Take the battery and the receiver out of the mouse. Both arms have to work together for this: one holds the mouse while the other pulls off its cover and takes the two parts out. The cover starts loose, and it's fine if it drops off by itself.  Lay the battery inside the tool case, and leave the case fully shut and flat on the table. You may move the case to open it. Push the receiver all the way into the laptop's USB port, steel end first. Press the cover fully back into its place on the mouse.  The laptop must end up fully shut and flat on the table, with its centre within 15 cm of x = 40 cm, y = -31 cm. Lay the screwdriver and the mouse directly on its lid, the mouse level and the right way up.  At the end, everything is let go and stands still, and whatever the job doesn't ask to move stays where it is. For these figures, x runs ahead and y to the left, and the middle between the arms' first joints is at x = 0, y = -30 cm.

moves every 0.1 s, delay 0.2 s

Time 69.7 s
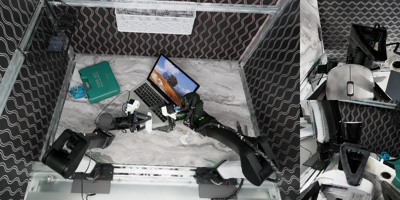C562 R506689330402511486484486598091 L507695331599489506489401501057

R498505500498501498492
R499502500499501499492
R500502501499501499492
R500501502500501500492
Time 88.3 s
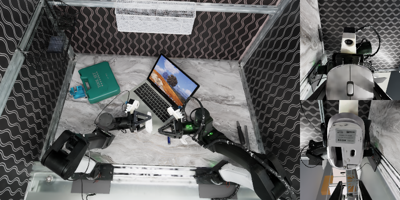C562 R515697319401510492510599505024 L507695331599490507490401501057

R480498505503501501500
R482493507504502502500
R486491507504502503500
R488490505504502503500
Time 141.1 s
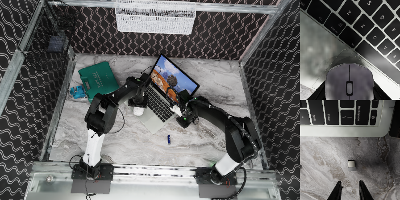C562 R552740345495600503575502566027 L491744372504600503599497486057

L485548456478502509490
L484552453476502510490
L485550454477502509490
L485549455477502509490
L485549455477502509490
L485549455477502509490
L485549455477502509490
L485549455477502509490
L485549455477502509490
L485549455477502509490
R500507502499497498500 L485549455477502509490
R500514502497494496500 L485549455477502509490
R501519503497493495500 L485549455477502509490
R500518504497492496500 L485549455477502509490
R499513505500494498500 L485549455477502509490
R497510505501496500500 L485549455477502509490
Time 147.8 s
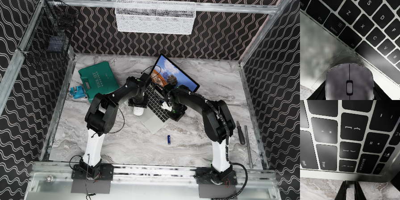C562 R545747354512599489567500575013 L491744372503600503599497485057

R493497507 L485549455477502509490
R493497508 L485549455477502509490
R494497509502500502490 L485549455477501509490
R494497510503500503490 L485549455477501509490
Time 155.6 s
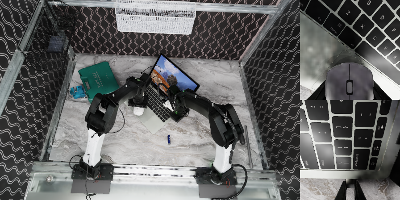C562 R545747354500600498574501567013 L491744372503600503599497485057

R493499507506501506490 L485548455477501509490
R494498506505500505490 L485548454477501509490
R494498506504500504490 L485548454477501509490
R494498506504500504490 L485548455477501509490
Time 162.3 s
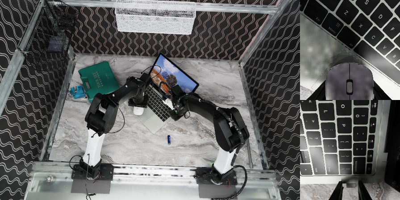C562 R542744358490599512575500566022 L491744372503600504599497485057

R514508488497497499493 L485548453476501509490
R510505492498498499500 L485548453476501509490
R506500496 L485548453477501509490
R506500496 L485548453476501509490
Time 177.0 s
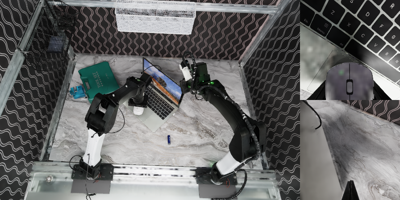C562 R548703389473574561591499542000 L491744373503600505599498485057

R488490502503501504500 L485548451476501508490
R488490502503500504500 L485548451476501508490
R490491502502500503500 L485548451476501508490
R493492502502500502500 L485548451476501508490
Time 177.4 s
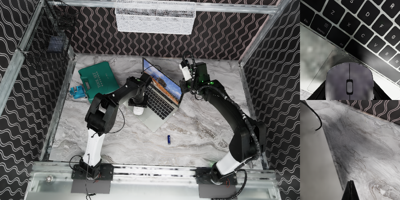C562 R547702389473574562591499541000 L491744373503600505599498485057

R495493502 L486548451475501508490
R497494503 L485548451475501508490
R500496502 L486548451476501508490
R504501501 L486548451476501508490
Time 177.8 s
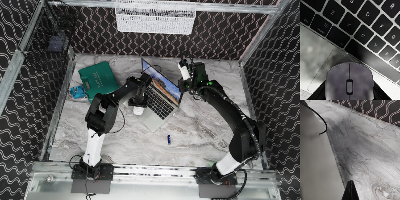C562 R545701389471572563591501541000 L491744373503600505599498485057

R506504501 L485548451475501508490
R506504500 L485548451475501508490
R505504500 L486548451476501508490
R504504499 L486548451476501508490
R504504499 L486548451475501508490
R504504499 L485548451475501508490
R503503499 L486548451476501508490
R503503500 L486548451476501508490
R502503500 L485548451475501508490
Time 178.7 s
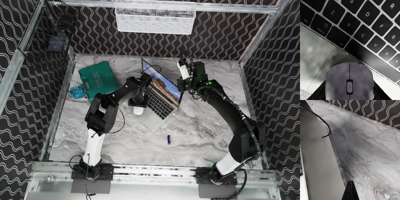C562 R544699389470571563591501542000 L491744373503600505599498485057

R501502500 L485548451475501508490
L486548451476501508490
L486548451476501508490
R497501498 L488539459479501507490
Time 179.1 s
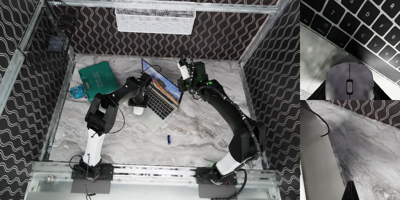C562 R544700389470572563591501542000 L491744373503600505599498485057

R494500495 L491530467483501505490
R490499491 L495516479489501503490
R489498488 L498505489495500501490
R485497485 L492487487496500501490
R483497482 L487470484498500500490
R481500479 L476454474
R480504476498501502500 L468441467
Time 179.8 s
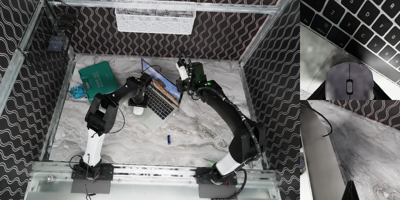C562 R542699388472571564591499542000 L491744372503600504599498485057

R479507474497501501500 L456445460
R477510472496501501500 L448458453496500501490
R475512471496501501500 L444473446494501502490
R475516468496501501500 L444478445494502502490
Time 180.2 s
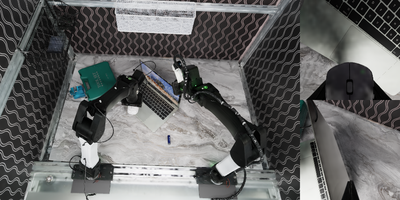C562 R536696383472570566591498542000 L482728365505600508599496486057

R473519466495501501500 L449479449495503502490
R472521466496501501500 L453479453496503501490
R470524465495502500500 L464483461496503501490
R469527465495503500500 L471488466496503501490
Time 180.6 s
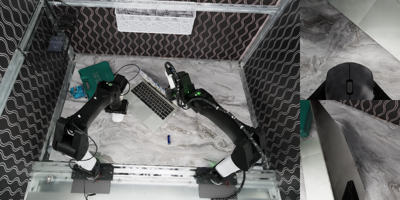C562 R528699375471571565590498543000 L464721352504600506599497488057

R469532466493503499500 L484493475495504501490
R470540467490503497500 L491496482495503500490
R473550470488504496500 L496498488496503500490
R475557470486504494500 L497499490496502500490
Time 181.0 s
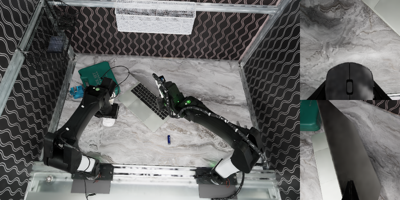C562 R517703365470572562590499544000 L456717345503600506599498487057

R479559472486504494500 L498499490496501500490
R482560474486503493500 L498498490497501500490
R486558478487503494500 L498498491
R489556481488503494500 L498498494
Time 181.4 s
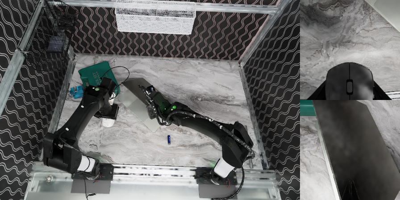C562 R508717358473580554590500544000 L455717344503600505599498485057

R492549485489503495500 L499499496
R493545487491502497500
R495537489493502498500
R495531490495501499500
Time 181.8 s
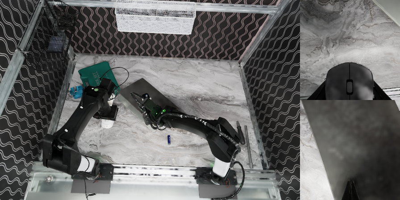C562 R505731354480586546591499542000 L455717342503600503599497485057

R496529491496501499500
R498529490496501499500
R499529490496501499500
R500528490496500499500
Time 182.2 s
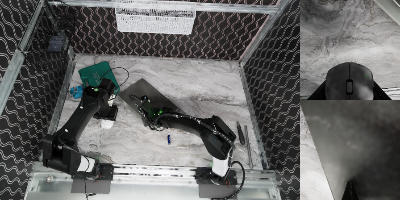C562 R504737354480587545591499541000 L455717342503600503599497485057

R500526491496500499500
R501524491496500498500
R501521491496500498500
R502519491497500498500
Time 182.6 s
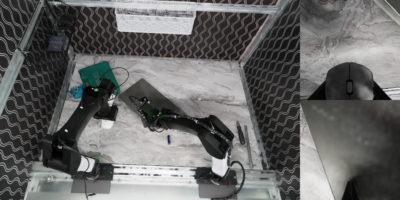C562 R503740354480587544591500541000 L455717342503600503599497485057

R502518491497500498500
R502517491497501498500
R502517491496501498500
R502517491496500498500
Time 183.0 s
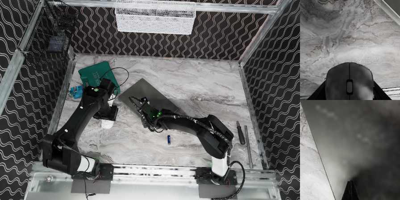C562 R503741354479587544591500541000 L455717342503600503599497485057

R503515491497500498500
R503511492497500498500
R503508494498500498500
R504508494497500498500
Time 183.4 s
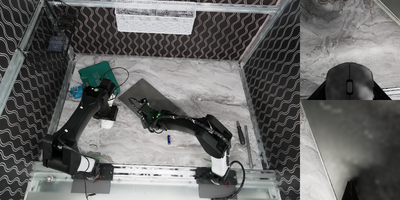C562 R503743353480588544591500541000 L455717342503600503599497485057

R504508494497500498500
R504508494497500498500
R504508494497499498500
R504508494497499497500
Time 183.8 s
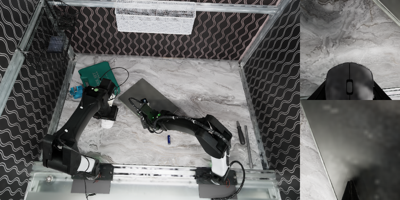C562 R503743353480587544592501540000 L455717342503600503599497485057

R506492490497499497500
R508476486497499497500
R528461486496501497500
R546447489496503498500
R569441500497507501500
R585445508497509501500
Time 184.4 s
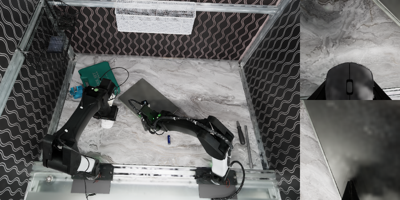C562 R506741348483590539591499541000 L455717342503600503599497485057

R595455509496510499500
R594462506494508498500
R591465502494505498500 L510504510499499500490
R591466500494504498500 L521509520
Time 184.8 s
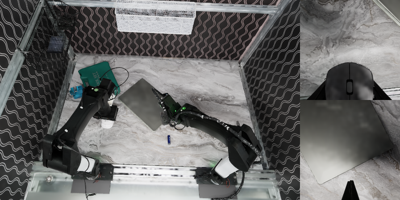C562 R532726350486592537596503528000 L455717342503600503599497485057

R590473492494503498514 L535515536498497501490
R588479485494502497506 L545519548499496501490
R586491475494501498509 L549520554501495501490
R584498470494500498500 L549520554501494501490
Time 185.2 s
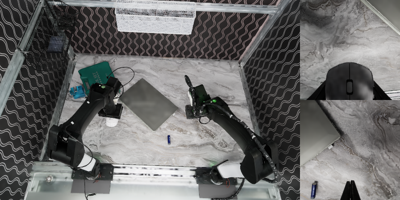C562 R563719352492594532599503515006 L461720347502600500599498484057

R583505464494500498514 L549520553501493501490
R580508463495499498510 L548520553500493501490
R579510463496498499515 L544522547499494502490
R578511464497497499510 L540523541498494503490
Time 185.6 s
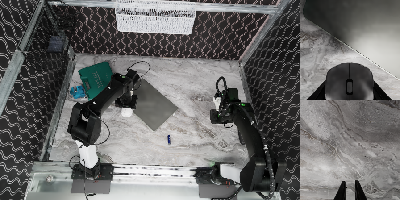C562 R592721342497597524600503502017 L479727363503600500599497486057

R572509469498496498513 L524525523497495503490
R566510473499495498508 L510526509497496504490
R551508480499493498508 L499525498496497504490
R542504486501493497500 L497526499498498503490
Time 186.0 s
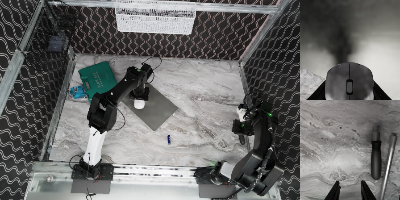C562 R619727329498599517600503491034 L492733376503600501599497489057

R526496497503492497500 L496527500498498503490
R515491503504493497500 L497526500498499503490
R509488506505495496500 L498519502499499503490
R507486507505496496500 L498515502
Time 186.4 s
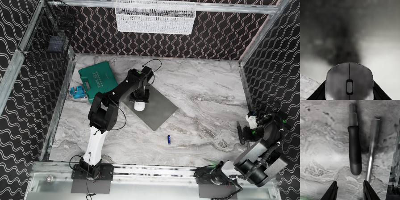C562 R630732323497599513600504492040 L492737375503600499600497491057

R507486506505497497500 L497514501498499503490
R506486506505498497500 L496514500498499503490
R506488504504499497500 L496513499498499503525
R503491502503499498500 L497511499498499503525
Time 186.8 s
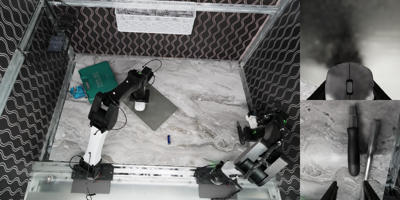C562 R631731323498599514600503496040 L493739376503600500600497491057

R501494500 L498506499499499502517
R500497500 L498503500
hold
hold
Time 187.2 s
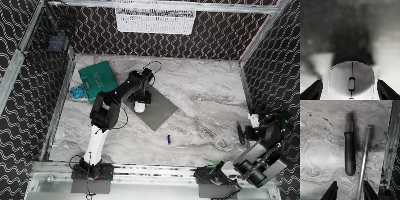C562 R632729324500598517600501497040 L492742376501600499600499492081

hold
hold
hold
hold
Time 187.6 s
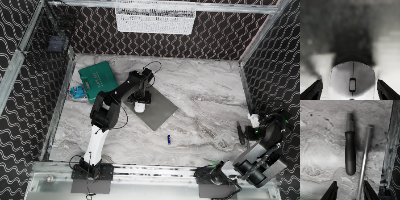C562 R632729324499598517600501497040 L492742376500600499600500492081

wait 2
R500515507500499500500 L501486500500500500507
R499530514500498500500 L501472500500500500507
R499542517499497501500 L490459501499505501509
R497550516499497501500 L478452502499510502505
R500542512 L452460499497520505500
R501533510 L429466499496528507500
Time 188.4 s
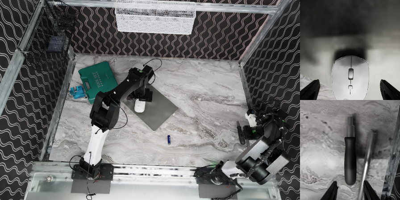C562 R632735327498599517600502500040 L492736377501600499600499490091

R502525508 L416467500497534508500
R501521505 L414466500497539508500
R498517502 L418467500497542507500
R497513500 L420469500497544507500
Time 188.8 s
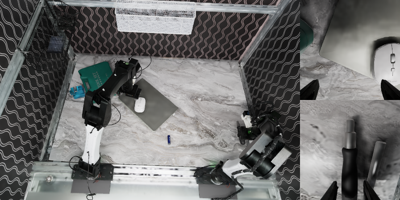C562 R633744330499598518600501501040 L471729380494600495595505470092

R496511499 L420471500497544507500
R495511498498501502500 L420471500497544508500
R494511498497501502500 L426471500497542507500
R494511497497501502500 L433472500497540507500
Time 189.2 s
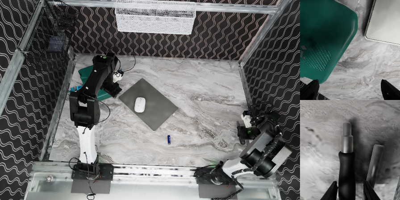C562 R633745330500598519600500501040 L445723382486599495579509439092

R495510497498500502500 L448473501498535506500
R498506497 L460473503500529504500
R500502499 L478475504502521502500
L491478503503514501500
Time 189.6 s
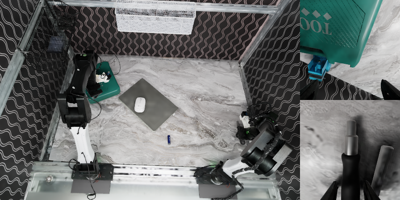C562 R632747330498598517600502500040 L423720383478597495555508417092

L498481502504509500500
L501482502504505500500
L501482502505503500500
L501482502505502500500
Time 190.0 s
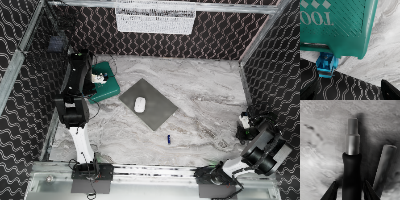C562 R632747330498599517600502500040 L419719384476597496544507411092

L501483502505502500500
L501488501504501500500
L501495500
hold
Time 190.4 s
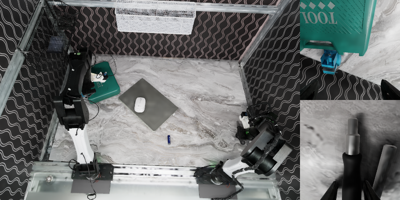C562 R632747330498599517600502500040 L419715384476597501542511410092

L500504500
L500504500
L500504500
L500504500
L500504500
L500504500
L500504500
L500504500
L500503499
L500503499
L500503499
L500502500
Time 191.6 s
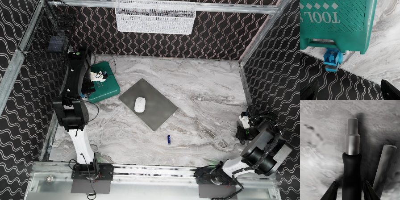C562 R632747330498599517600502500040 L419714384476597502542513410092

hold
hold
R500500500500500500494
R500500500500500500494
R500500500500500500488
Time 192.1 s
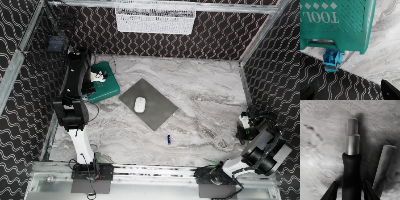C562 R632747330498599517600502500039 L419714384476597502542512410092

R499500500500500500488
R499500499499500500488
R499500499499500500488
R499500499499500500488
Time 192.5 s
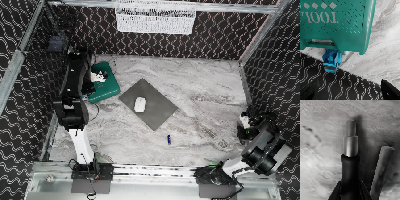C562 R632747330499598517600501500024 L419714384476597501542512410092

R499500499499500500494
R499500499499501500494
R499489497499501500494
R500479495500500500504
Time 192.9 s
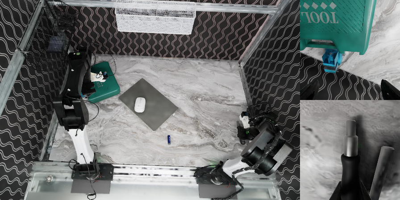C562 R632747330499598517600501500023 L419715384476597501542512410092

R498464494
R497452495
R477453504
R457461511
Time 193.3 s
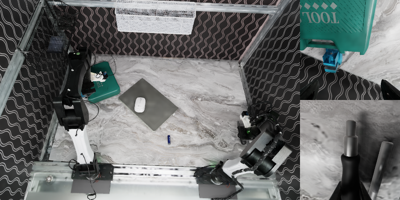C562 R631743329497599516600502500023 L419714384476597502542512410092

R433473519
R426479522498504501500
R426479526499508500500
R429478529501511499500
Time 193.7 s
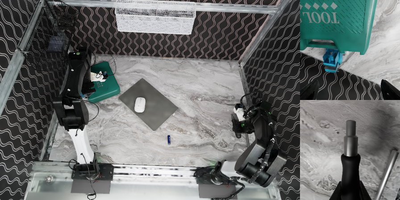C562 R616732335497599517600502508023 L419714384476597502542512410092

R431480532502513498500
R431485533501513498500
R431492533501505498500
R431496533502496498500
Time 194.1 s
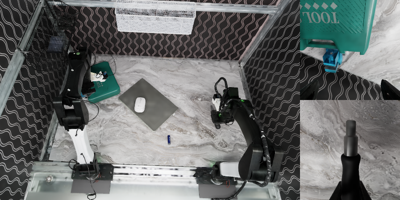C562 R589726346495599516599503512023 L419714384476597502542512410092

R430500534503486499500
R428503535503478499500
R426505536504473499500
R424506536504469500500
